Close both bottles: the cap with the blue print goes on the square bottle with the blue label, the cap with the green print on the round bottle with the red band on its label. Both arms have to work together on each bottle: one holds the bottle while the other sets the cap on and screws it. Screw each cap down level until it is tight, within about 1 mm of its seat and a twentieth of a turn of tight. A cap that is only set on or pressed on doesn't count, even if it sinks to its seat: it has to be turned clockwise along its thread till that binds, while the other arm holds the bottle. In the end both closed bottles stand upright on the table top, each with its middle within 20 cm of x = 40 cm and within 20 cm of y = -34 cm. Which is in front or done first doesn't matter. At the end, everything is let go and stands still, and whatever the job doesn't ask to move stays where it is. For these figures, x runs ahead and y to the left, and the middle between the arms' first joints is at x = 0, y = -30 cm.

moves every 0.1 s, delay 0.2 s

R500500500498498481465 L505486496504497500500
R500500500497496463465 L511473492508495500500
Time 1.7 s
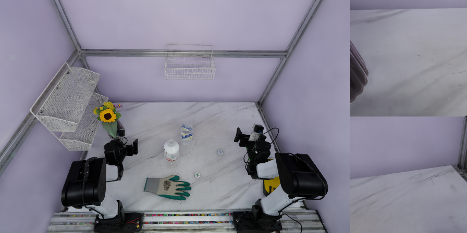C550 R599687382506520598600504493086 L439703373512540591599498487094

R500500500496495456481 L512466491510493500500
R500500500495494448500 L512458489512492499500
R500500500495494442500 L508460486512489498500
R500500500495494445500 L507467484510489497500
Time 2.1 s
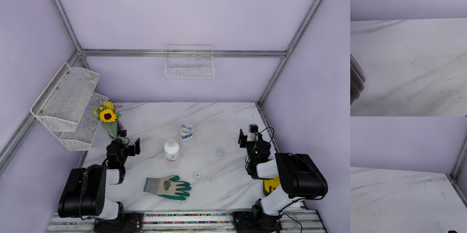C550 R599688381509520597593464499059 L444693370509530595600500491094

R500500500495494442500 L506469482511489496500
R500500500494493439500 L505469480511489495500
R500500500495494444500 L504473480510490495500
R493503500493493460500 L505470478512491493500
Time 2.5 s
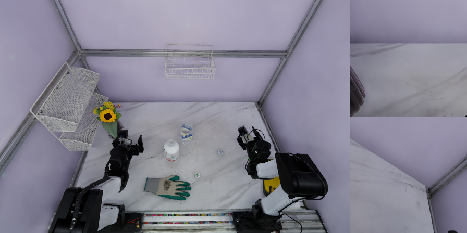C550 R600689381513519597566425506059 L449684366504519598600498496094

R485506499491492476500 L505471476512491492500
R483507499490493487500 L504477477510492493500
R481504498490493492500 L506476475511493492500
R480504498490493494500 L507477474510493491500
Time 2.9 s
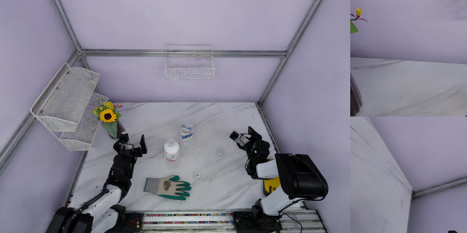C550 R598692380512524596538409518059 L454674359501505600600492499094

R482504498490494496500 L507480476509494492500
R481506496489493496500 L509479475508495492500
R480507494488493496500 L510481474507497492500
R482505494490493497500 L510484476506498493500
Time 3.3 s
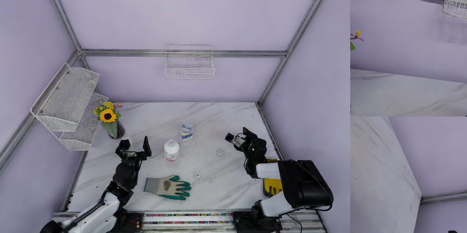C550 R593693379507533594532410529059 L460666352500494600599485499094

R480506491489492497500 L511487476504499494500
R479507489487492496500 L515489475502500496500
R481504490489493497500 L514491479501500497500
R480503488489492496500 L515492479500501498500
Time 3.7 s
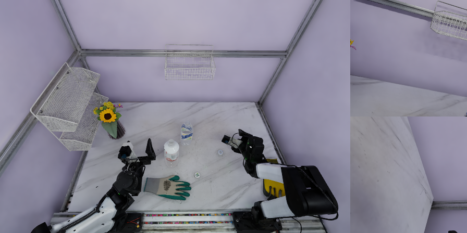C550 R587696375501545589526414543059 L469661343505488599597477492094

R481506485488492496500 L517491478500501499500
R483505487489492496500 L516490481
R483504486489492496500 L520493481499502500500
R483503485489492496500 L522497482497502501500
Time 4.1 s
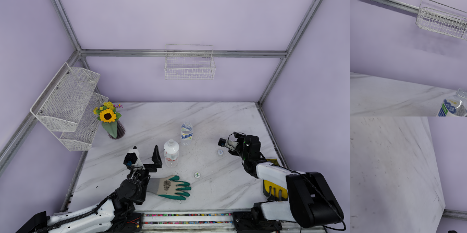C550 R582697371497554584520418553059 L476661336512489599597478486094

R482502485490492496500 L523496482497503501500
R483502483489491496500 L524504484497502502500
R483502482489491496500 L523512488496500504500
R484502482489491496500 L523516490496500505500
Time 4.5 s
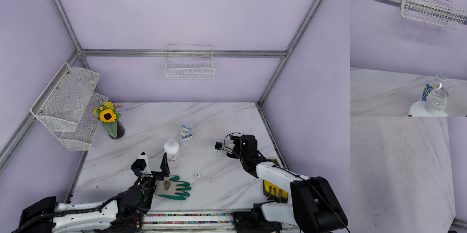C550 R578699367493562578512423563059 L484663331517493598596481482094

R483501480489490495500 L520519492496499504500
R483501478488490495500 L519521494496498502500
R485499480489491495500 L515518496497498500500
R485499479489491495500 L514522498497498500500
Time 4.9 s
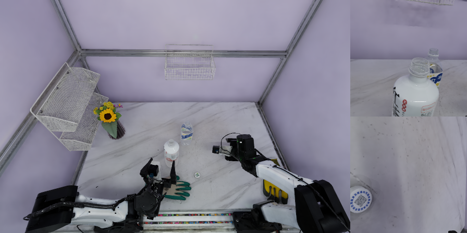C550 R573700361490571570502430572059 L492673328519502598598494481094

R487499478489491495500 L511523499498498499500
R487499478489491495500 L510523499498498499500
R492498484492494497500 L507513499499498497500
R494497486493495497500 L504508499499498495500
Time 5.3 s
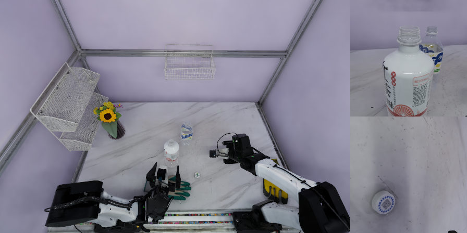C550 R569700356488579561492438578059 L495684327518507598598503482094

R495497487494495497500 L503507500499498496500
R493495488495495498500 L503510500499498498500
R493493490496495498500 L503509500
R495493492497496499500 L502507500499498498500
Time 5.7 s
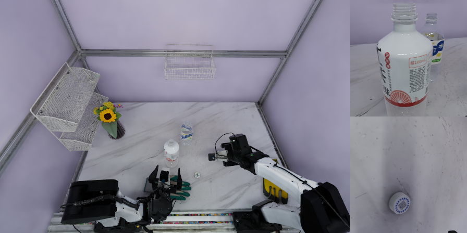C550 R568701352489583555487444582059 L496688327517509598598504483094

R495493493497496499500 L502505500500498497500
R496494493497497499500 L502504500500498498500
R495493493497496499500 L502506500
R495494493498496499500 L502505500500498498500
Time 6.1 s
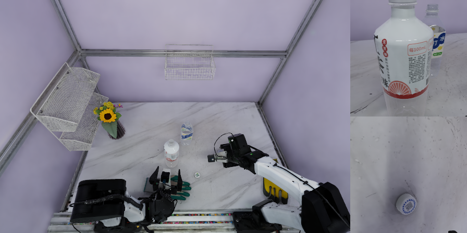C550 R567700350489585551484447583059 L496692327516510598598505483094

R496494495498497500500 L502501500500498497500
R496494496 L502499499500498497500
R497493498 L502496499500498497500
R496493499 L501497499
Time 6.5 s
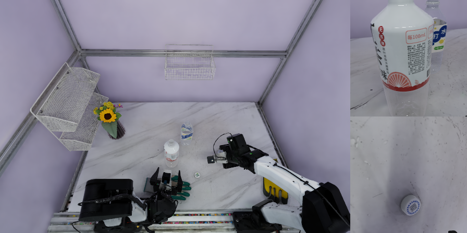C550 R567700349489586549481450584059 L496694327515511598599505484094

R496493499 L500497500
R496493499 L500496500
R497494499 L501496500
R498496499 L501497500
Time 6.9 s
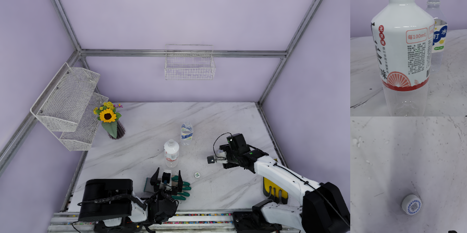C550 R566700349489586549481450584059 L496694327515511598599505485094

R499498499
hold
hold
hold
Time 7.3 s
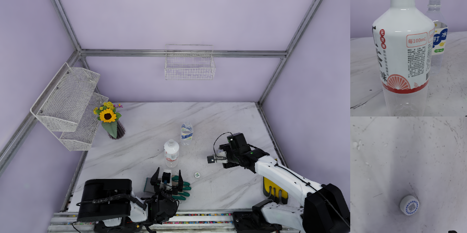C550 R566699349488586549481450584059 L497693327514510599599504486094

hold
L502507511500498500500
L504514522500495500500
L506519531500494500500
L507518534500495499500
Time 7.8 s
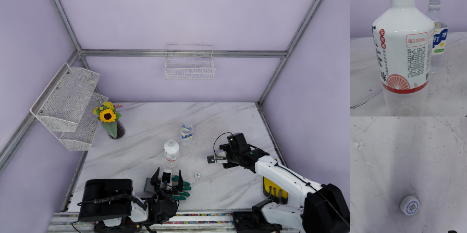C550 R566699349488586549481450584059 L497695329511510599599505488094

L507508523501499497500
L507502521501502496500
L506500520501503497500
L504501523501503498500
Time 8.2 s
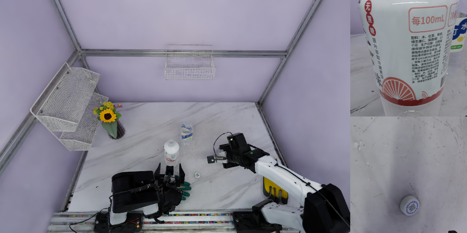C550 R566698349488586549481450584059 L498700337505511599600505495094

L504502516
L505502513500504501500
L505502512500504501500
L504503513
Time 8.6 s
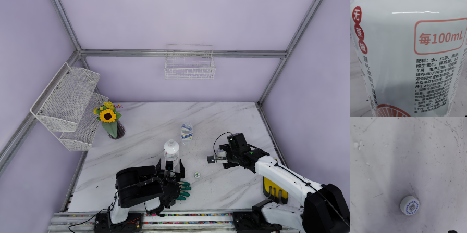C550 R566698349488586549481450584059 L498700343505510599600503495094

L503504512
L503505510500503502500
L503505510
L502505511
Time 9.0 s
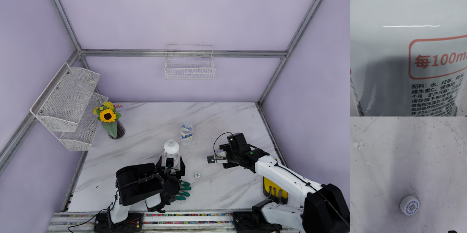C550 R566698349488586549481450584059 L498699346505510599600502495094

L502504508
L502503505
L502503503
L502504502
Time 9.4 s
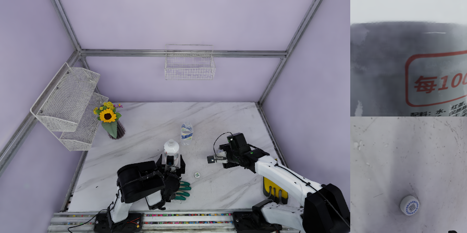C550 R566698349488586549481450584059 L499700349505510599600503494094

L501504502
L501504502
L500503502
hold
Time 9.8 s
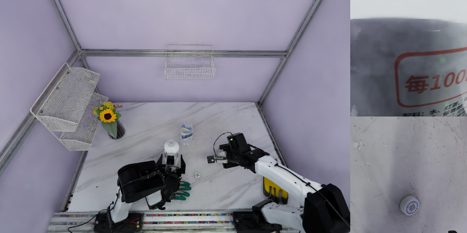C550 R566698349488586549481450584059 L499700349506510599600503493094

hold
hold
hold
hold
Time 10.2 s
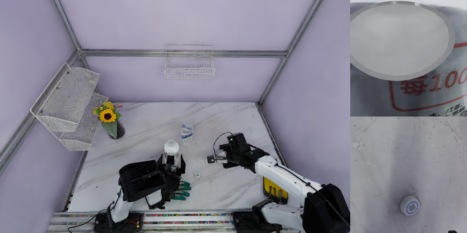C550 R566698349488586549481450584059 L499700349507510599600503492094

hold
R489503495495495496500 L499501500499499500460
R477505490490489492500 L499501500499499501460
R469509484485485489500 L499501500499499501460
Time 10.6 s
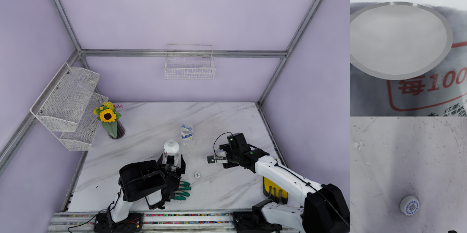C550 R565698349487586549480450584059 L499700349508510599600503492075

R472516478481485485500 L499501500499499501460
R477520470478485483500 L493490501499500500460
R479520467477485482500 L487478503499501500460
R484519466479487483500 L476477502500503498490
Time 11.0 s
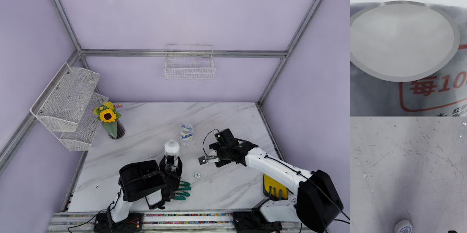C550 R552697347487592537461461583059 L499700349507510599600504492063

R490517467481489484500 L472482501501505497490
R496516470483491485500 L474495498501507498490
R501514475485493487500 L483496498501507498490
R502513477487494489500 L496489499503507495490
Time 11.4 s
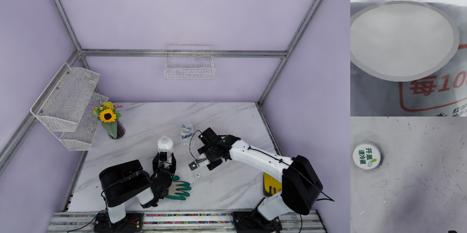C550 R543698341493597522446478581059 L488697350507513599600504492063

R503513478488495489500 L504484499505505494490
R502512479488495490500 L506485499505504494490
R502512481489496491500 L504487499504503496490
R504512482489496491500 L503489499503502496490
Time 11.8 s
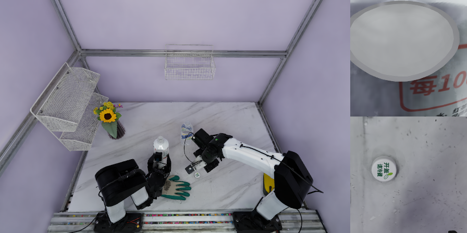C550 R540699338498599516440486579059 L486696350511513599599503489063

R504511482490496492500 L503490499503502497490
R503511481490496492500 L502491499503501497490
R504511482490496492500 L501493499502501498490
R506510484491497493500 L500495499
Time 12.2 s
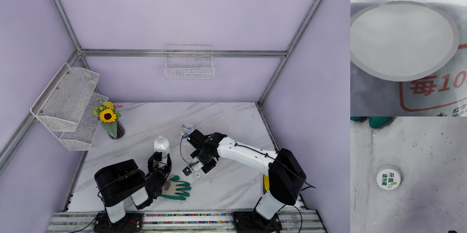C550 R537699336501599512436491577059 L487695350512511599599501488063

R508510487492499493500 L500498499
R510510488492499494500
R509510489493499494500 L500502500
R509510489493500494500 L500502500
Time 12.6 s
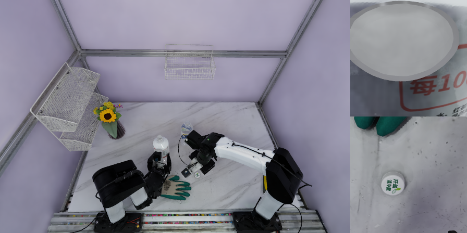C550 R537699335502599511435493576059 L487693350513509599599499487063

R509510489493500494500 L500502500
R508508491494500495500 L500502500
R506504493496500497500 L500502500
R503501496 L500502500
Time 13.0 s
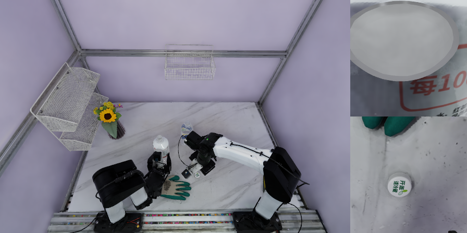C550 R538701333506600506435499576059 L487693350513509599599499487063

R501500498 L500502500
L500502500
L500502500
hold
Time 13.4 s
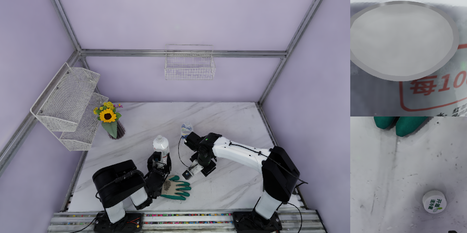C550 R539701332507600504435501576059 L487693350513509599599500487063

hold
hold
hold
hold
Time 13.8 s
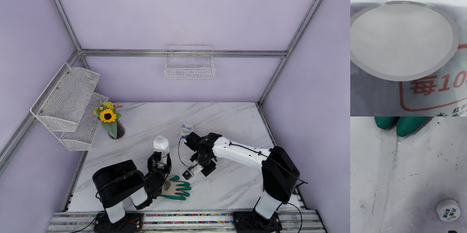C550 R539701332507600504435501576059 L487694350513510599599500487063

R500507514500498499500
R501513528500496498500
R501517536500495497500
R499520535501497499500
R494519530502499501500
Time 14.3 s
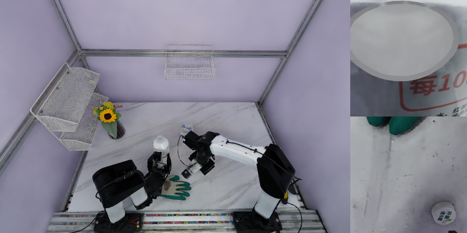C550 R538705337509600502433504574059 L487694350513510599599500487063

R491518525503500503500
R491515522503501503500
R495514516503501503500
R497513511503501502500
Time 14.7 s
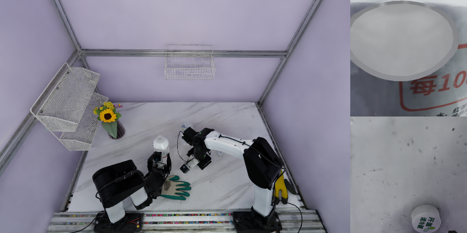C550 R536711344509600503433504574059 L487694350513510599599500487063

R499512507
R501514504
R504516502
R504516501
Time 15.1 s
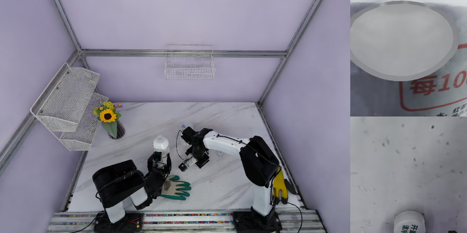C550 R535713346506600505433500574059 L487694350513510599599500487063

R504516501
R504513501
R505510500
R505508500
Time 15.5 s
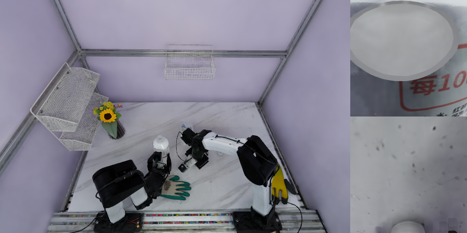C550 R534716346506600505433500574059 L487694350513510599599500487063

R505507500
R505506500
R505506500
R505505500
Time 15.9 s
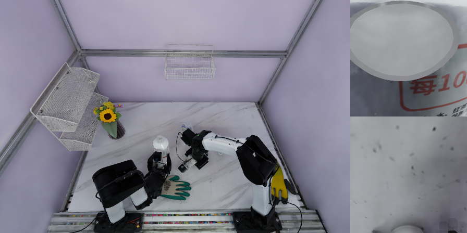C550 R534717347506600505433500574059 L487694350513510599599500487063

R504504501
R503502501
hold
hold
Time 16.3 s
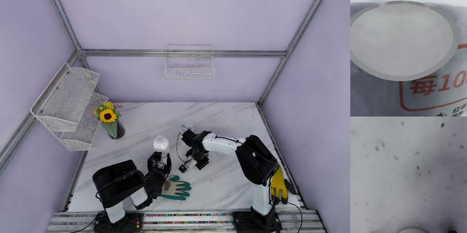C550 R535718346506600505434501575059 L487694350513510599599500487063

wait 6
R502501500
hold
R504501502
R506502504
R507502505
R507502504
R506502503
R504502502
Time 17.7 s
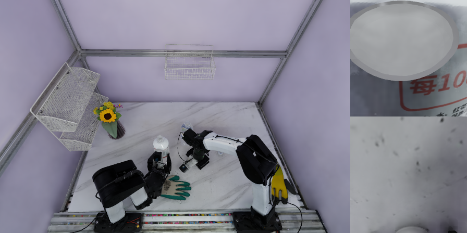C550 R536718347505600504434501575059 L487694350513510599599500487063

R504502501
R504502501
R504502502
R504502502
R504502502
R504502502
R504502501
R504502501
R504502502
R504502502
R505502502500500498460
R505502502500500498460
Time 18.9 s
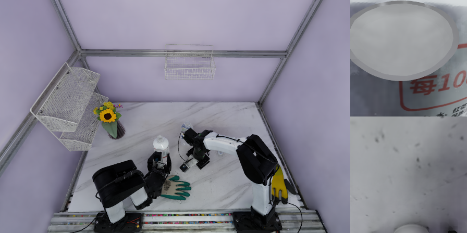C550 R536718347505600504433501575059 L487694350513510599599500487063

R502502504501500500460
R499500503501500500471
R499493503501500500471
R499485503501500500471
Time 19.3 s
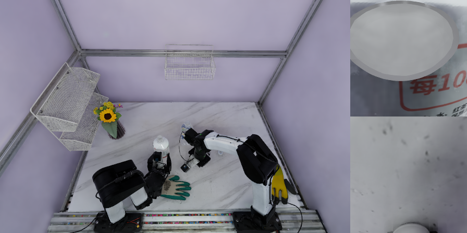C550 R538718347507600503433502574029 L487694350513510599599500487063

R501471498504498501490
R502458493506496502490
R500447487507494505490
R501441482508491506490
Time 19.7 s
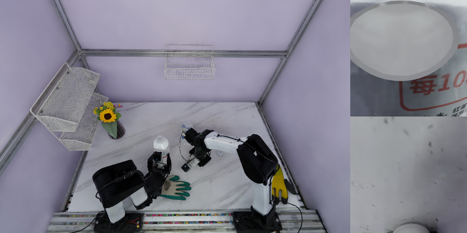C550 R540714347508600506433501574029 L487694350513510599599500487063

R501443478508489507490
R501450475507488506490
R499450477506488506490 L502500499501500502490
R497448479506487507490 L505500498501501503490
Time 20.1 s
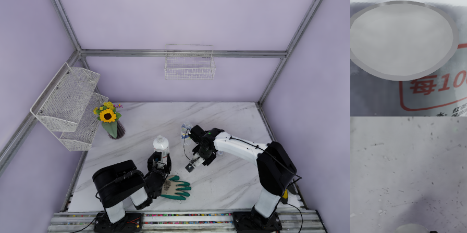C550 R541701343501599514427491568029 L487694350513510599599500487063

R495451482506487507490 L506499498501501504490
R491447484505486509490 L511497495502503509490
R487443486505485511490 L514497493503503513490
R484443488505485512490 L515498492502504515490
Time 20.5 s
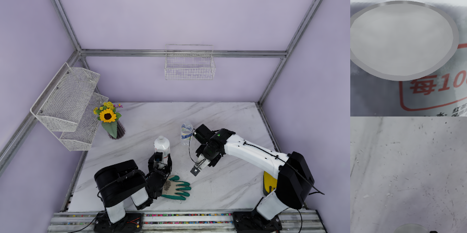C550 R543690339496598520421485559029 L489694350514510599599503486063

R482441487505485513490 L515501492502503517490
R482441486504484513490 L513503491502503519490
R482443486503485512490 L512504491502503520490
R483442485503484512490 L513505490502503521490
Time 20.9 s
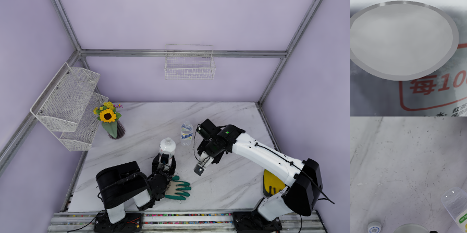C550 R540677339486596523416476548029 L494692347517509598597515481063

R484444483503484512490 L513505491502503520490
R485447482503485512490 L513504491502503519490
R488458483502488510490 L508505493501502516490
R489462482501489509490 L509502493502501514490
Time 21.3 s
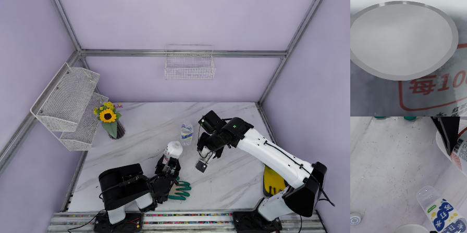C550 R536665339475594524413468536029 L498692345521509597592531477063

R489465482501490509490 L510501493502501512490
R488465482502490509490 L511499493502502511490
R488469483502491509490 L509500494502502510490
R490472484501492508490 L506501495501501509490
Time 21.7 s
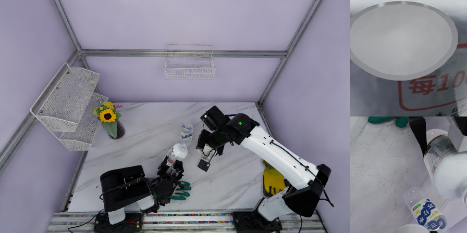C550 R534659337470592524411464529029 L502691343522509597589540476063

R491472486501493508490 L506500496501501508490
R491472486501494508490 L506499496501501507490
R490473486502494508490 L506499496502501507490
R490475486501494508490 L506498495502501506490
